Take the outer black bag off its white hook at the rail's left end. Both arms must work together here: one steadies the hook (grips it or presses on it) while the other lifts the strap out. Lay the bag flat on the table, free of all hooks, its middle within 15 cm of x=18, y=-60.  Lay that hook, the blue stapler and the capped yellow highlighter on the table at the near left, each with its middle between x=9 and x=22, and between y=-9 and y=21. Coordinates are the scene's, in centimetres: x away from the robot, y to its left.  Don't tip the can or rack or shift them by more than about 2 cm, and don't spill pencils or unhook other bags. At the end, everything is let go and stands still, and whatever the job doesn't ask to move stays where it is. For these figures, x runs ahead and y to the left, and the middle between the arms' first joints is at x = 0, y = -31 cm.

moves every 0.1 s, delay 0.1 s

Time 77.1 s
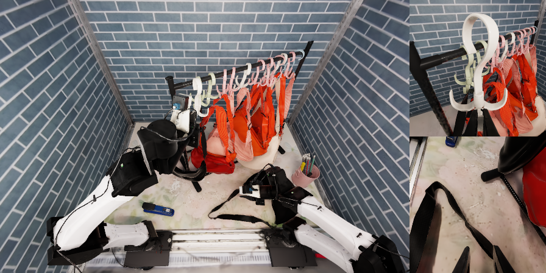C550 R546693323424561522507473596025 L494589343531510595595504468007

R527495515503519502500 L470536473484496514493
R527496513503518502500 L464538477485496514493
R529496514503519502500 L460542478485496515493
R521497510502514501500 L468531483489496512493
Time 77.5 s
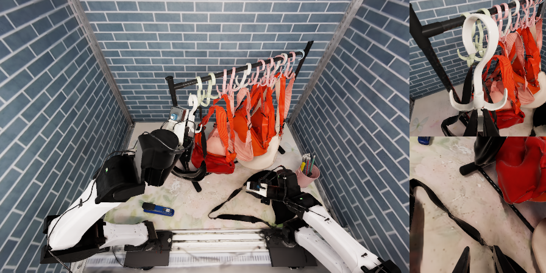C550 R554691328427556539525469592025 L488598336528527592594511468007

R519497509502513501500 L468532486489496512493
R521496509502514502500 L467534489489496512493
R526495511503517503500 L463538488488496513493
R521495509502514502500 L468534489489497511493
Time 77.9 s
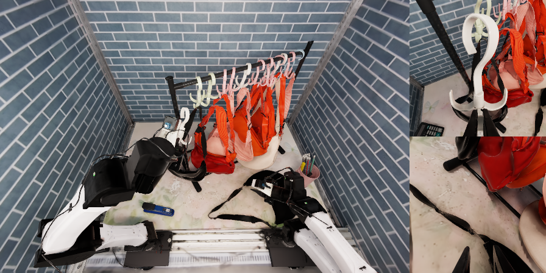C550 R561690330432554550538467586025 L479605332523538590594517469007

R519496507502513502500 L470537490488497512493
R520495507503514503500 L471540491487497513493
R525494509504516503500 L467545491486496514493
R520494508503514503500 L475538491488498512493
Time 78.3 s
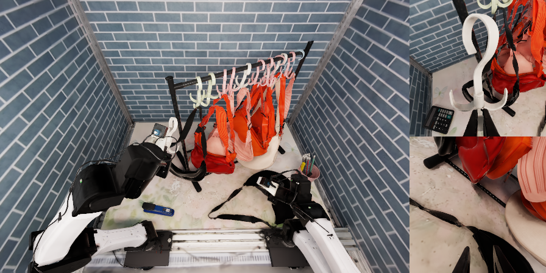C550 R567689333439551561550466579025 L469613329516548587594521472007

R519494507502513503500 L475538490487499512493
R520494507503513503500 L474539490487499512493
R525493509504516504500 L469544489486498513493
R520494507503513503500 L476536489488500511493
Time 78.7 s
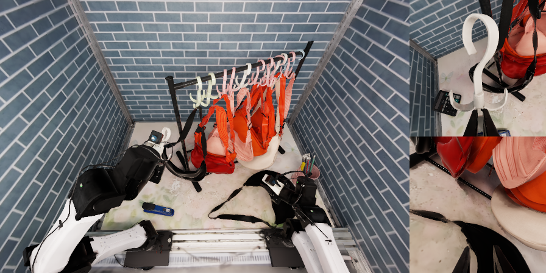C550 R574688335447548570562465570025 L461624328507558581593526474007

R519493507504512503500 L478535489488500511493
R521492507504513503500 L477537489487500512493
R525491508505516504500 L472542488486498513493
R520491507505513503500 L477535488488500511493
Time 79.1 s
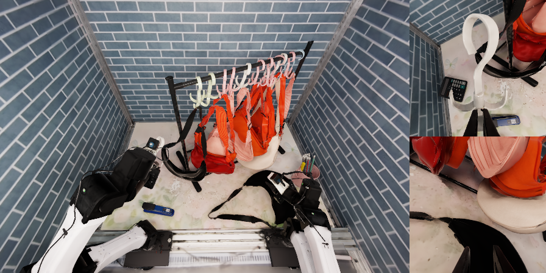C550 R580688337456545577572466561025 L453634326497566575592532475007

R520490507505513503500 L478534488488500510493
R523489508506514503500 L477535487487500511493
R527488510507516503500 L473540487486499512493
R522488509507513502500 L480532489489501510493
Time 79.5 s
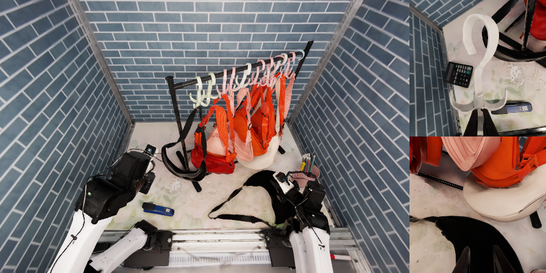C550 R586687338465543583581468550025 L445644324487574566590537476007

R522487508507513501500 L480531489489501510493
R525486508508514501500 L479531490489501510493
R530486509509517501500 L474537489487498511493
R525487508508514501500 L481529491490500509493
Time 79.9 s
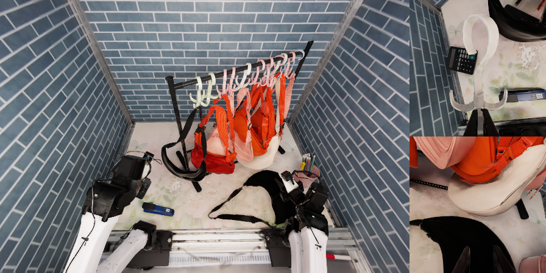C550 R593687339475540588587470539025 L437654321477579557587543475007

R525486507508514500500 L481528491490501508493
R528485507508516500500 L479529491490500509493
R533486507508519500500 L474536489488499510493
R528487507507516500500 L482529492490501509493
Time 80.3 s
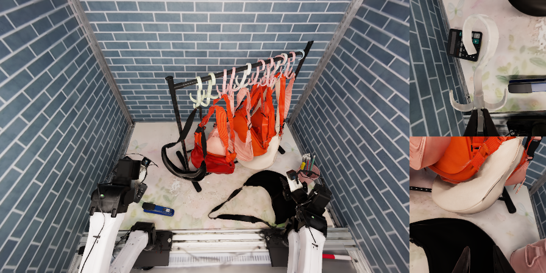C550 R599686341484537592592471527025 L430663318468582547584547474007

R529486506508516500500 L480527492490501509493
R531485506508518500500 L478528493490500510493
R535487506508520500500 L471535490488497512493
R528487505507516500500 L478527492490499510493
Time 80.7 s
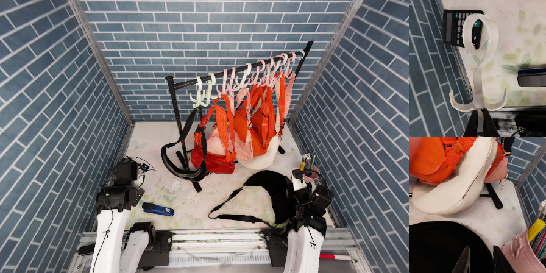C550 R605685342496533594595473514025 L423673316461584537581551470007

R530487505508518500500 L477525492490499511493
R532486506508519500500 L475526492490498512493
R535487506509521500500 L471534489487497513493
R536486507509523501500 L471537488485496514493
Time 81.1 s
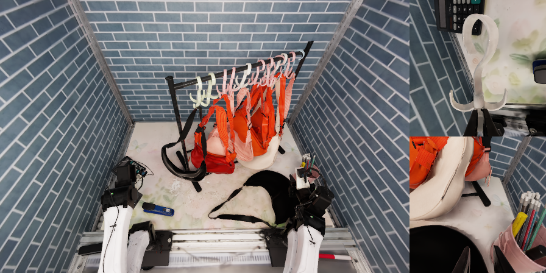C550 R611685343507531595597476500025 L417682314453584528577554467007

R536484508511524501500 L472536490485496515493
R533482508511523500500 L475532491486496514493
R530481509511522500500 L478527492487496514493
R527479509512520499500 L482521493489496513493
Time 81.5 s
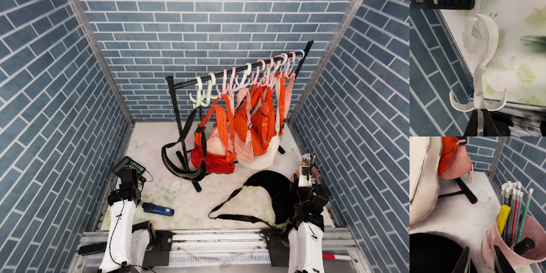C550 R618687345521531593597480484025 L410694312443581513573557461007

R524479509512518498500 L485518493491496512493
R522479507511516498500 L488515492492497511493
R519477505511513497500 L492509493495497508493
R516476503511510496500 L495507494496498506493
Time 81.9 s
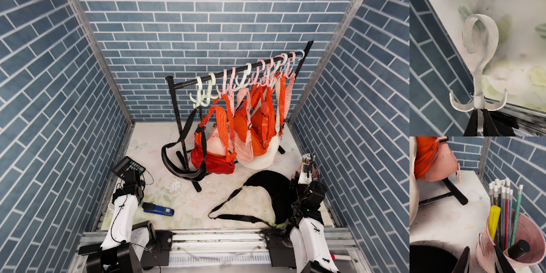C550 R621688348531530590595482473025 L406701311437577503569558458007

R512476501510508496500 L496507494497498505493
R510479501509506497500 L498510492496498504493
R508482500508505497500 L499512491496498504493
R508482500507505497500 L499511491497499503493
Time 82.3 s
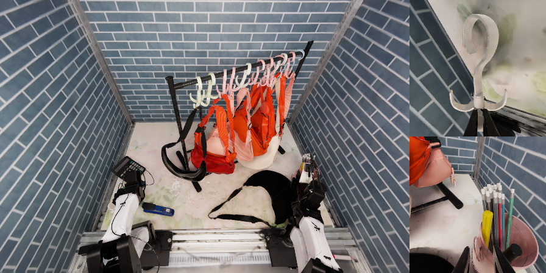C550 R623686348535527590593482469025 L405703311435576502568560458007

R507485500506504498500 L499510491497499503493
R505490500504503499500 L499507491497498503493
R502494500502502499500 L499504492496499503493
R501496500 L499503491496499503493
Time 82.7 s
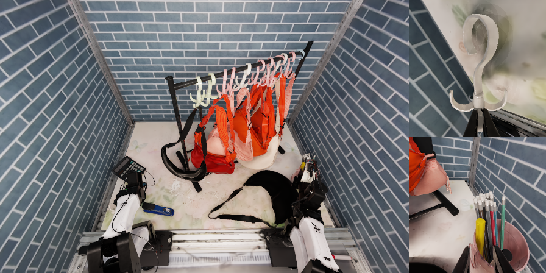C550 R625683348538522590592482465025 L405705312434575503567561458007

R500498500 L500502490496499502493
L500502490496499502493
L500502490495499502493
L500502490496499502493
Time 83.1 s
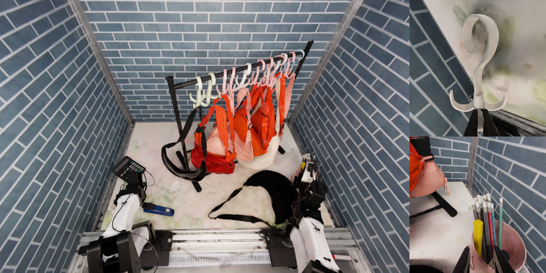C550 R625682348540521589591481464025 L404705311433574502567561458007

L501502492496499501493
L501502494
L500500497
hold
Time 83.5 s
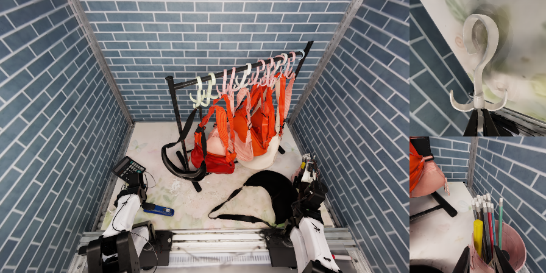C550 R625682348540521589591481464025 L405706309432574500566561457007

hold
hold
hold
hold
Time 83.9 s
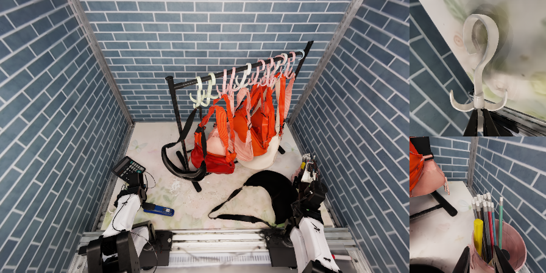C550 R625683348540522589591482464025 L405706309432574499566561456007

R500498501
R500498501
hold
hold
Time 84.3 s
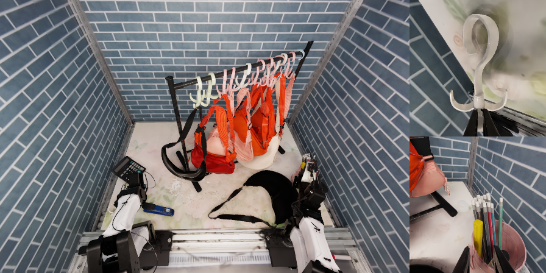C550 R625682348540521589591482464025 L405706309432574499566561456007

hold
hold
L500500501501500500521
L500500501501500500521
L500500501501500500517
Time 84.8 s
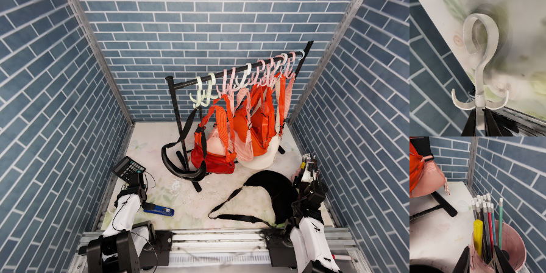C550 R625682348540521589591482464025 L405706309432574499566560456018

hold
hold
hold
R503506507501502500500 L509488501
R506513514501503500500 L518475502
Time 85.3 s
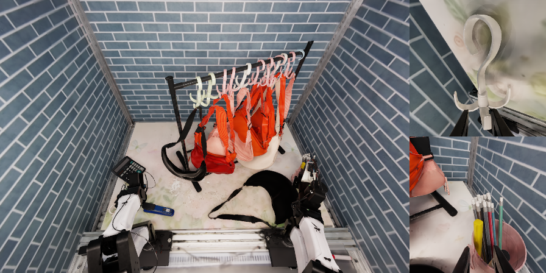C550 R625683348539522589591481464025 L405706309432574499566561456027

R508513518501503500500 L508464506
R511505515504504499500 L492459504500497500500
R511492513507503498500 L479462500498495500500
R510486513509503498500 L477464503496498500500
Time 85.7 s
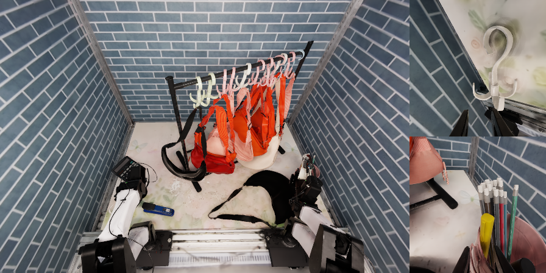C550 R626691354539529587592481465025 L406695313432573502566562458027

R509488512507502498500 L478467507496501499500
R509489511506502499500 L481472509496503498500
R507490507506502499500 L486480507496504498500
R506491505505502499500 L489484507496504498500
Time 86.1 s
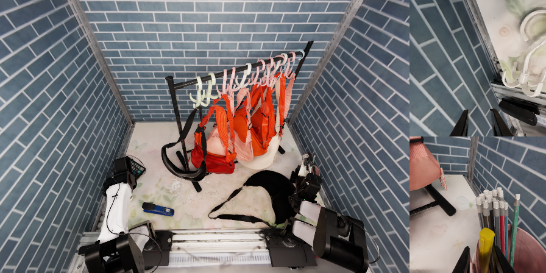C550 R628690358540526588591481464025 L398684315431572499566563460027

R505494503504502500500 L491487506497503497500
R505496502503502500500 L491488506498502498500
R505496502503502500500 L493489505499502498500
R504498501 L495491504499502498500
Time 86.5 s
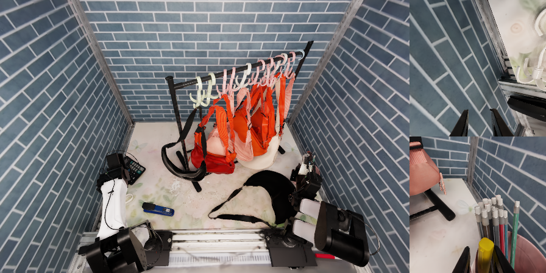C550 R629689359540524588591481464025 L394680317431572499566562458027

R504497500 L495492504
R504497500 L495493504
R505497500 L495493504
R504499500 L495493504
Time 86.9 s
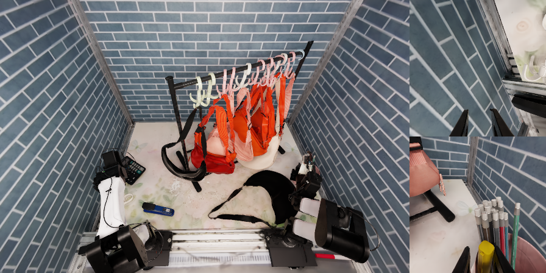C550 R629689360540523589591481464025 L392677318431572499566562457027

R504499500 L497495504
R503499499 L499497503
R504498498 L501499502
R503498498 L501499502
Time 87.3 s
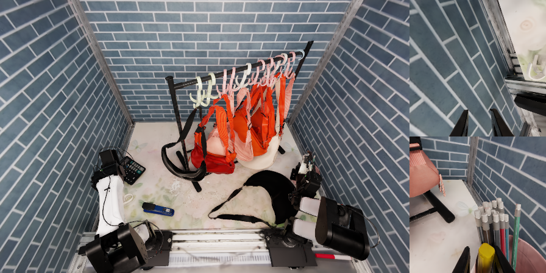C550 R629689360540523589591481464025 L391676318431573499566562456027

R503499498 L500499502
R502499498 L500499502
R502499498
R502501498
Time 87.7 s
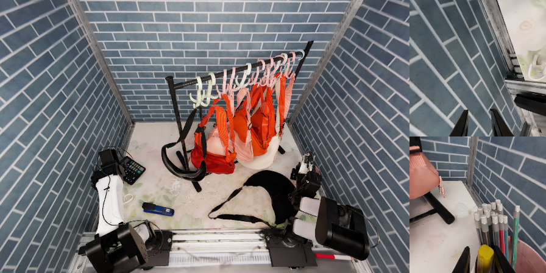C550 R629688361540522589591481463025 L391676319432573499566561456027

R501501498
hold
R500502499
R500502499
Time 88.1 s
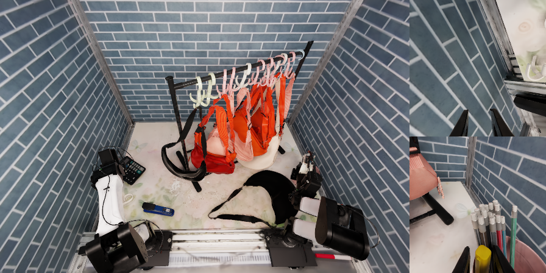C550 R630688360541522588591482462025 L391676319432574499567560456027

R500502499
R500502499
R499502499
R499502499
R499502499499500500495
R499502499499500500495
R499502499499500500494
R499502499499500500494
R499502499499500500494
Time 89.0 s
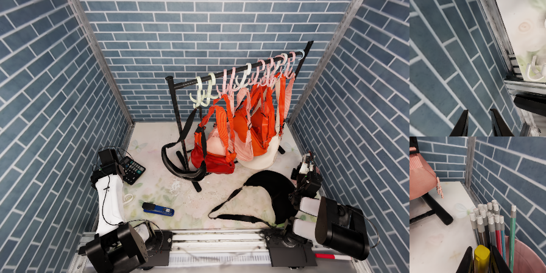C550 R630688360542522588591482462019 L391676319433574499567560456027

R499501500499500500494
R500501500499500500494
R500501500499500500495
R500501500499500500495
